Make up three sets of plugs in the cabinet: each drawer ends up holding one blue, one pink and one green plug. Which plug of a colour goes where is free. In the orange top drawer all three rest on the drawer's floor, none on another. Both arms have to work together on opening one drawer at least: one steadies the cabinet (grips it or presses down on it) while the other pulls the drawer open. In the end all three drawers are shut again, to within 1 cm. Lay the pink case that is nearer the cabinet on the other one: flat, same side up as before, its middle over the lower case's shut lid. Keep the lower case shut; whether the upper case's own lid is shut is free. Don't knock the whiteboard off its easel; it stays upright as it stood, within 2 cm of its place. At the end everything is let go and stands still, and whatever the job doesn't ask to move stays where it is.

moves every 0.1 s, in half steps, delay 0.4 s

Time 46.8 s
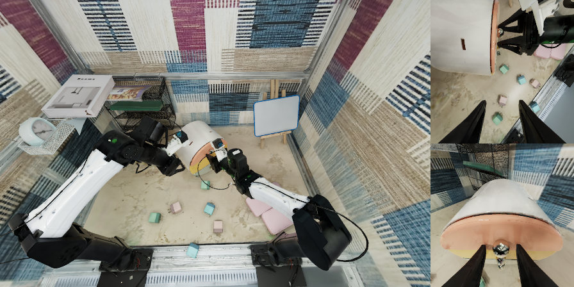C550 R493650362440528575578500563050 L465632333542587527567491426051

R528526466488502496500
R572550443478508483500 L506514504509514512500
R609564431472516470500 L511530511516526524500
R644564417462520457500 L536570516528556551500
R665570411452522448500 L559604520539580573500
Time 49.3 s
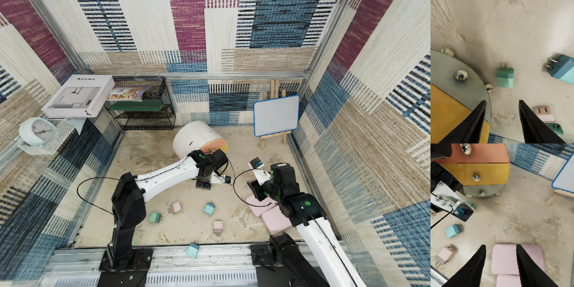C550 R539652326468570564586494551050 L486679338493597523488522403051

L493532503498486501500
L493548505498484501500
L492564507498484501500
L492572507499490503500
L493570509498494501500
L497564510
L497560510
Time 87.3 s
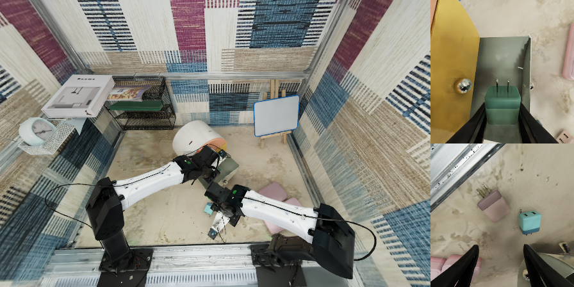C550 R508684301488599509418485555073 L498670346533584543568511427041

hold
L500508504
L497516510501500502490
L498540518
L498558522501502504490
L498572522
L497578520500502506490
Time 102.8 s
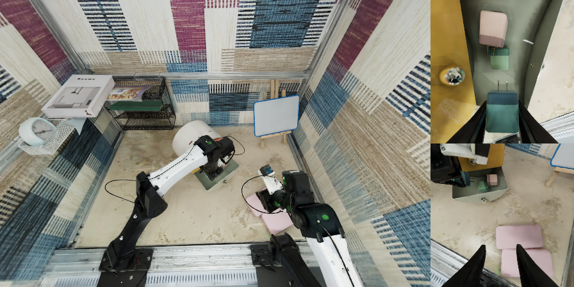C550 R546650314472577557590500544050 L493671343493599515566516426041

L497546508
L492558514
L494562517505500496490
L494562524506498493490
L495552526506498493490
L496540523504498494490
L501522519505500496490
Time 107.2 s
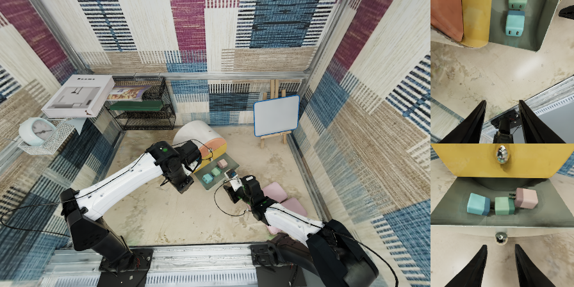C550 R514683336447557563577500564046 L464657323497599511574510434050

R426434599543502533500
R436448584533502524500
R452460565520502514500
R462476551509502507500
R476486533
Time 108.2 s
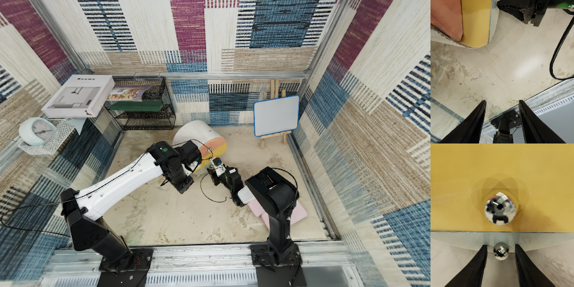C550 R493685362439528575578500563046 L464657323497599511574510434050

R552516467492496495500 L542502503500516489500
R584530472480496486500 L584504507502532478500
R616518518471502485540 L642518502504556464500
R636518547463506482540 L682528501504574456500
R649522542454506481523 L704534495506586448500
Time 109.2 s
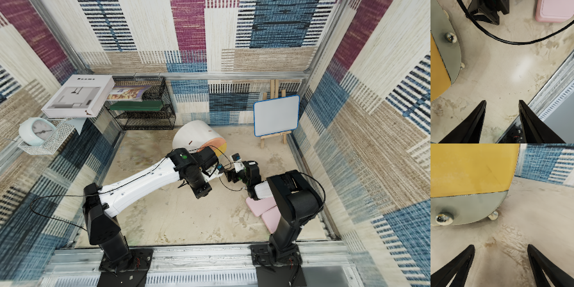C550 R523690367451548573585505553086 L489664320517598505547497412050

R602486403438486494500 L652558521514572437500
R593480390434484495500 L615552527514558447500
R579474371430480495500 L573516524510538460500
R569470356424476497500 L551486521511524468500
R558474337416470500500 L533468519510514475500
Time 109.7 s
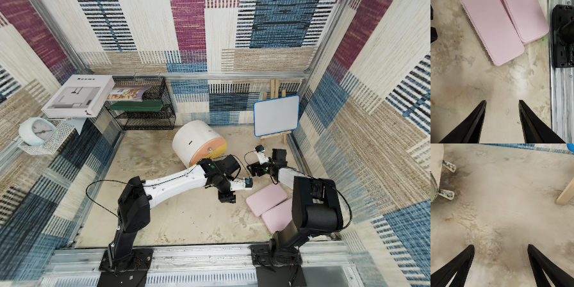C550 R555689367463572558590512543087 L523680318546588489495490401050

R551478324406466501500 L526470518507508480500
R539476322405460508500 L521474516506506483500
R531466328404458513500 L518476514505504485500
R516472368427466515500 L516480513504504488500
R502478405450476515500 L510484509503502492500
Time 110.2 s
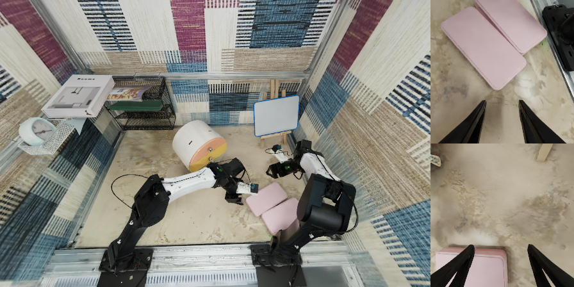C550 R576682352467590527589519542087 L532688319555582482476494403050

R490480433469484514500 L505492502
R488478451479490512500
R488480464485494512500 L497504497
R489480470487496511500 L497504497
R489482472487498511500 L497504497
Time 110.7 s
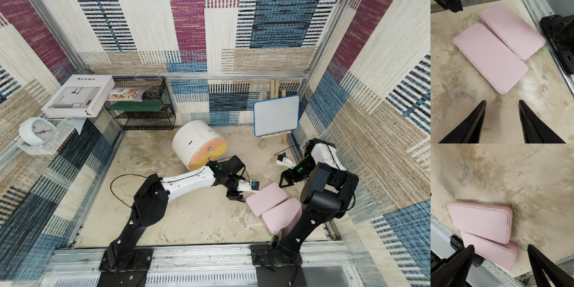C550 R584681334466593486582537545087 L535684321560578482473499404050

R489482472487498511500 L497504497
R488484475486500509500 L497504497
R488488479488500509500 L497504497
R489490483492500507500 L495504498
R491494488495500504500 L496504500
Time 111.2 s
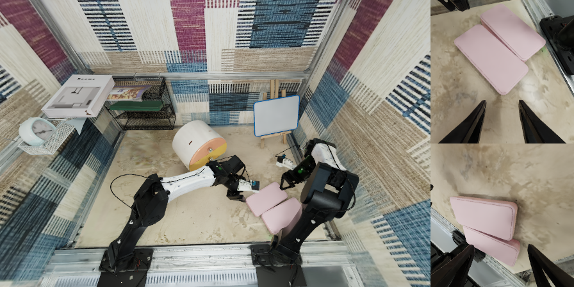C550 R584680331465592482580539546087 L535684321560578482473499404050

R494496496 L497504499
hold
hold
hold
hold
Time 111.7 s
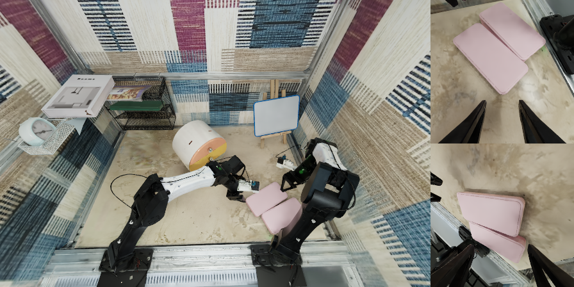C550 R583678328462590477578544544087 L535685321560578482473499404050

hold
R504518505 L496514500
R511536506506502498500 L494530496499502503500
R514558503506502498500 L497544497
R515576499 L504548500
R510576498504502499500 L510554505
R504572500504502499500 L512562504501502497500
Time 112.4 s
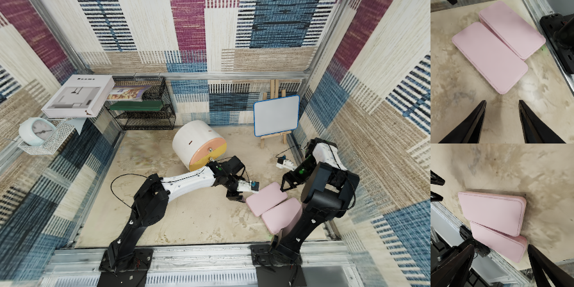C550 R583679328462590477578544544087 L534686320559578482473498404050

R496558500 L514562503
R489550498 L515558501
R488534496502500499500 L516540502
R493522498 L514526503
R497512503 L510518503
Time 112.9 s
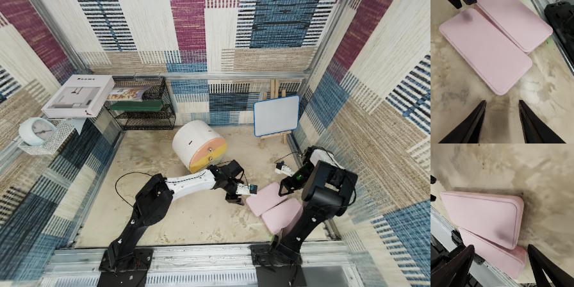C550 R584689327461589477579545542087 L534693320559579481473497404050

R498510501 L508514503
R497508499 L507516502
R497508499 L507516502
R497508499 L507514502
R497506499 L504506500
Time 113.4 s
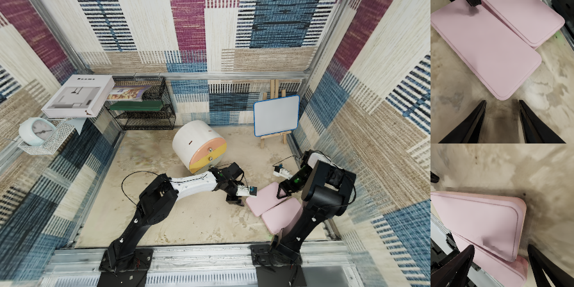C550 R583694326461590478579544543087 L535698321559578482473498404050

L502506499
L499506498
L499506498
L497506497
L497506497
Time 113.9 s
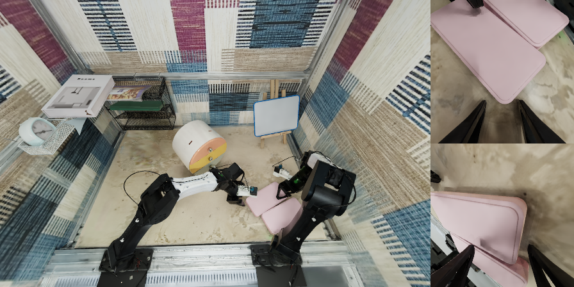C550 R582694325461590478579545542087 L536699321560578482473498404050

L497506497
L497506497
L497504497
L497506497
L497506497
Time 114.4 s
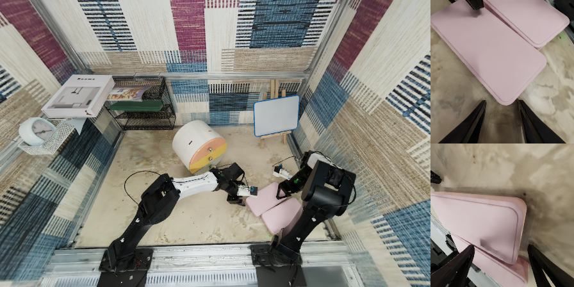C550 R582694325461590478579545542087 L536699321561578482473499404050

L497504497
L497504497
L497504497
L497504497
L497504497
L497504497
L497504497
L497504497
L497504497
R493502498 L501500497501500502492
R487504494 L508496499501498502492
R477502490 L518496495501498502495
R470502484 L527498492
R465496475492502507500 L535490497505498496500
R464490469487502511500 L539482507507498491500
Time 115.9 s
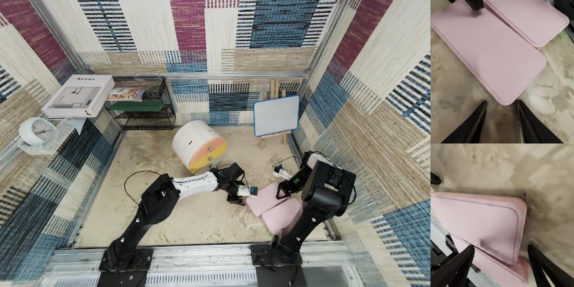C550 R582694325462590479579544542087 L536699321560578482473499404045

R460484464483502517500 L543470518511496483500
R447480456480502525500 L554458524514496475500
R446478454478502526500 L556454524515496473492
R443478451477502528500 L557452525517496472492
R444466455477502528500 L551446521514496475495
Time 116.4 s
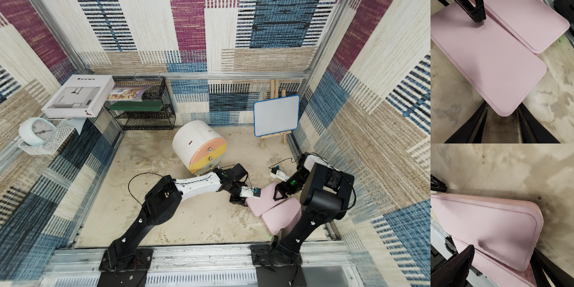C550 R579695324463591480579542544087 L539699320559579481472498404043

R446456460478500527500 L545438517512496481500
R446436459478502527500 L542414516512496481500
R448416460478502527500 L542392516511498479500
R452402465481502524500 L549370522513498473500
R457394471487502522500 L553352527516498468500
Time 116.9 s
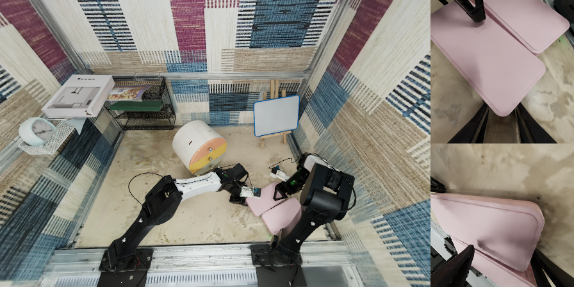C550 R579695324463591480580542544087 L539699320558579481472497404039

R458414473489504521500 L556362528517498466500
R457436471489504521500 L557376527518498463500
R457454471487504522500 L555388526518498463500
R458460473487504522500 L557392527520498462500
R458460475487504522500 L558390529519498461500
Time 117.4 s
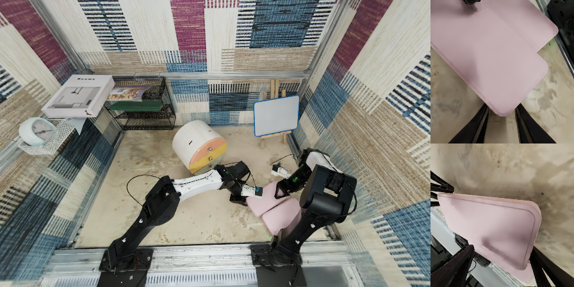C550 R578686323462590478579544543087 L538694318553582478472493404037

R459460477489504521500 L559390531521498460500
R459462477489504521500 L559390531521498460500
R461464476488504519500 L560388533521498460500
R463468476488502519500 L560390533521498460500
R463472476488502519500 L560390533521498460500
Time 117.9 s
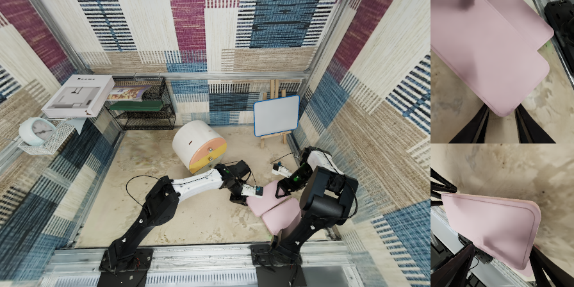C550 R578684323462590478579544543087 L537693318552582478472492404037

R463472476488502519500 L561392532521498460500
R463474476487502518500 L561392532521498460500
R465474475487502518500 L561392532521498460500
R465474475487502518500 L561392532523498459500
R465474475487502518500 L562392534523500459500
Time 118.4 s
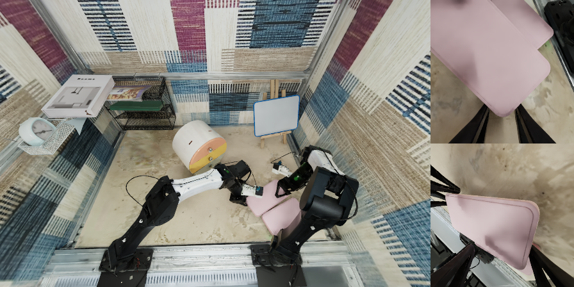C550 R577683323461590478579544543087 L537693318552582477472491404037

R465474475487502518500 L562392534523500459500
R469474475486502518500 L562388534521500460500
R472476477486502518500 L565386535521500460500
R479476478485502516500 L568378538521500460500
R481480477485502516500 L571376541521500460500
R492486452481504518500 L584386524521506460500
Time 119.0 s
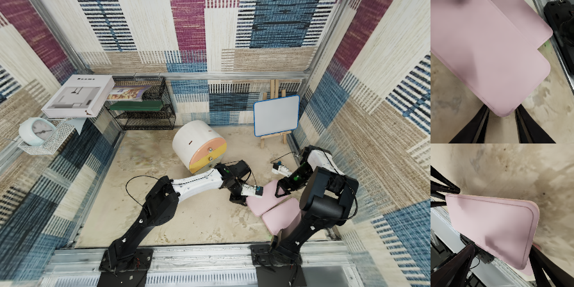C550 R577682323461589478579545543087 L537692317551583477473490404037

R499492425477506519500 L593406507519510461500
R517492393476510522500 L611432477516518464500
R527488374478512521500 L621454454511524468500
R530482375482514520500 L622466445511526468500
R520480385486512520500 L612470445511524466500
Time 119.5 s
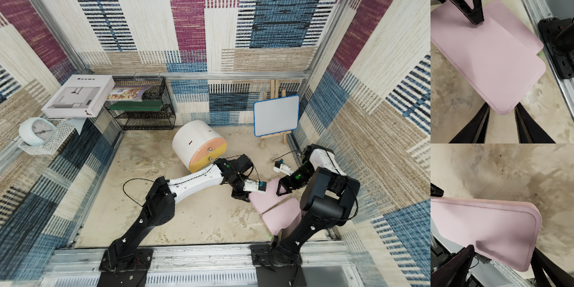C550 R580681324461590481580543542088 L540682319554582479472493404037

R496492416487504522500 L594474466510518464500
R482504441489500521500 L583478488512512463500
R467508459488496519500 L570482505510508464500
R460508464487496522500 L566480509509506467500
R460502464485496523500 L563480508509506467500
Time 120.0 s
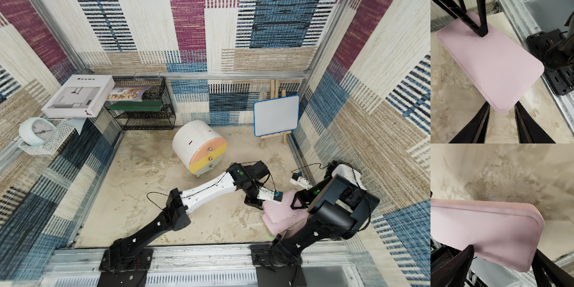C550 R593684308458590485585544529088 L553681308553580474460496408037

R461496466485496523500 L560478507509506467500
R479496472489496515500 L550484509508506471510
R497500482491496505500 L541490508505506474510
R510502486492496501500 L523504509505504479506
R524506491494496496500 L504514509502504484500
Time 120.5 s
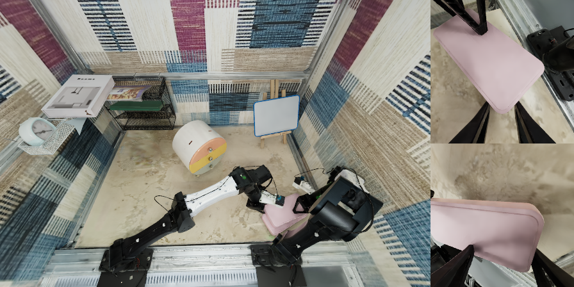C550 R595687306460591487585542530088 L555686307552581472459496409037

R527492486491496499500 L495474515505502479500
R528478483488496502500 L502434529512502470500
R525452493494500500500 L498402529509500473500
R521436498497506499500 L494378528509500477500
R493438533523516483500 L470370539510490481500
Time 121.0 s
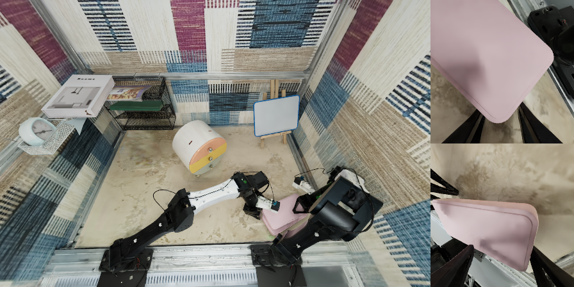C550 R595687306459590487585543531088 L552698304547582468458489410046

R468444568548526469500 L438372545510480488500
R428434592579532466500 L394370547510472488500
R406426613599534469500 L373364555513464482500
R394418604611528488500 L361366555514460475500
R390404598617522503500 L362366553516456470500
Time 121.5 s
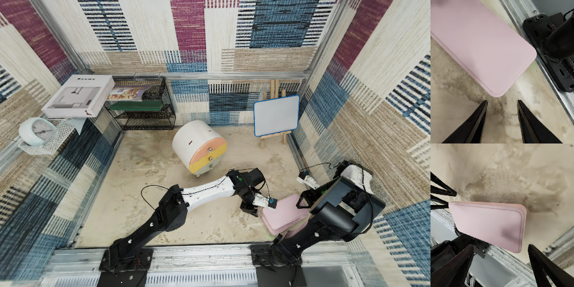C550 R595678310460591494587540530088 L547690306550581470459492409046

R383396570615508520500 L363376544516456464500
R375386548612494530500 L363384533513456461500
R375386514604478537500 L356398527513452456500
R376388489597468540500 L353404519515450454500
R415408485573474530500 L348416511516446451500
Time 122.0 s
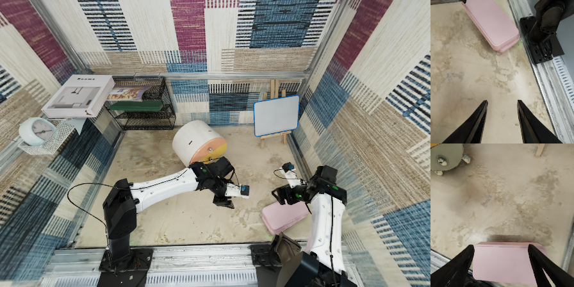C550 R568665322470580552593511536088 L516671310557580483479494402046

R449428489553482521500 L348422506517444449500
R488442509534498511500 L347438503518438446500
R506456517523506504500 L347450498520434445500
R515466522519510499500 L357468495521430449500
R517470521516512496500 L362478493520430452500
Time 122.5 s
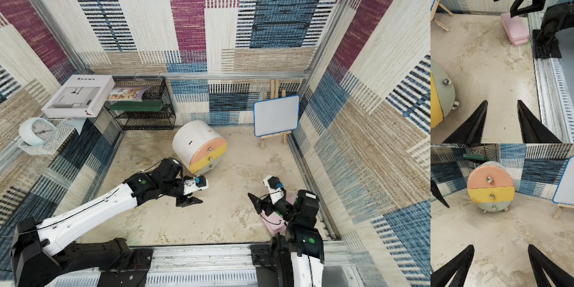C550 R540652317442533575580505559088 L482657312572568510513500401046

R517474521515512494500 L403478498520446462500
R519474521515512494500 L434478502517462472500
R519476523515512494500 L477484500511484483500
R518478519513512495500 L492492501507494491500
R514484514511508496500 L498492501506498493500
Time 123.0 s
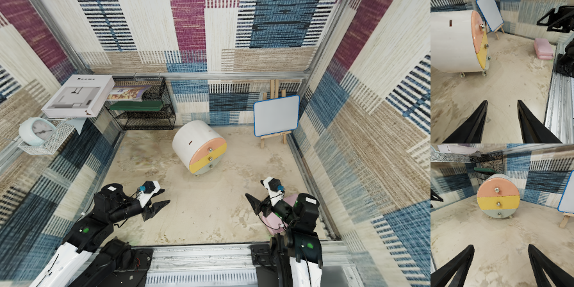C550 R537649316438525574578507563088 L448653310572543555560501420046

R510490509507506497500 L499492503507500495500
R504496505 L499490503509500496500
L499490503509498496500
L499490503509500496500
R499504496 L500486504509500496500
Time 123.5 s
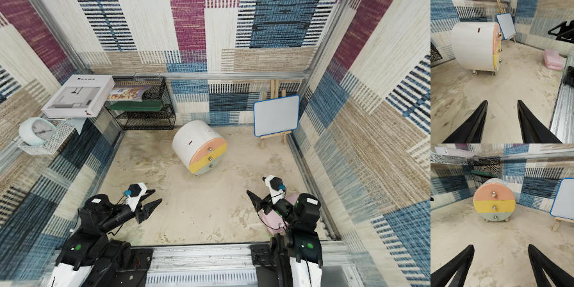C550 R539646319442521578580501560088 L443651310568535564569499427046

R497504497 L500488506506500500500
R497504497 L501492504
R497504497 L501496502
R497504497
hold
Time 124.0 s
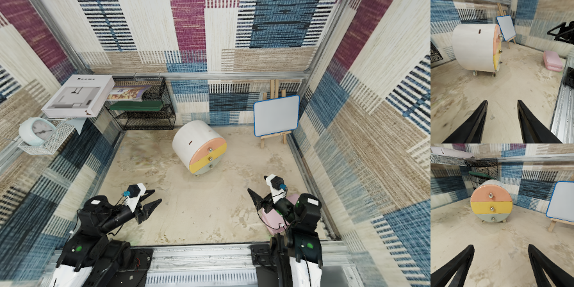C550 R540645320443520580582500558088 L443651310569533565569499427046

hold
hold
hold
hold
hold
